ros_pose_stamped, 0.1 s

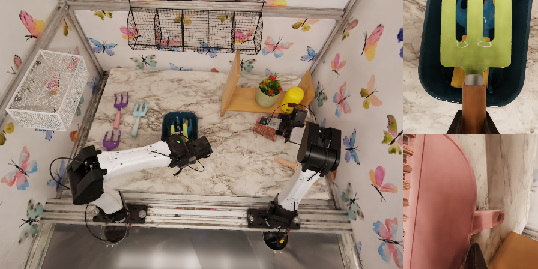R 461 -387 15, 74 2 -67, 66 -14 73, 0. L 212 72 120, 46 11 -88, 17 -98 -4, 23. Camera -126 -6 914, 48 0 -88, 3 -100 2
right_pose: {position: {x: 0.4605, y: -0.3868, z: 0.0150}, orientation: {x: 0.687, y: 0.601, z: 0.314, w: 0.260}}
right_gripper: {position: 0.0000}
left_pose: {position: {x: 0.2119, y: 0.0717, z: 0.1200}, orientation: {x: -0.967, y: -0.078, z: -0.240, w: 0.039}}
left_gripper: {position: 0.0228}

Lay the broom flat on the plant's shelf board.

right_pose: {position: {x: 0.4653, y: -0.3860, z: 0.0101}, orientation: {x: 0.685, y: 0.601, z: 0.316, w: 0.263}}
left_pose: {position: {x: 0.2091, y: 0.1065, z: 0.1237}, orientation: {x: -0.970, y: -0.056, z: -0.235, w: 0.021}}
left_gripper: {position: 0.0162}
